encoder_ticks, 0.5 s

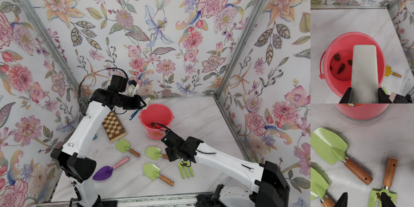R joints 49 79 58 -49 11 27, 224 -99 117, 37 13 -92, 33 -94 0, 44. L joints -24 111 126 -65 23 -18, 412 54 308, 40 -58 -71, -35 -81 47, 33. Camera -58 -13 822, 68 -1 -73, -5 -100 -3
2603,2950,2710,1494,2174,2357,44,1780,3308,3481,1306,2305,1844,33

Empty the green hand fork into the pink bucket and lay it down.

2438,2983,2753,1363,2115,2358,43,1780,3308,3481,1306,2305,1844,0
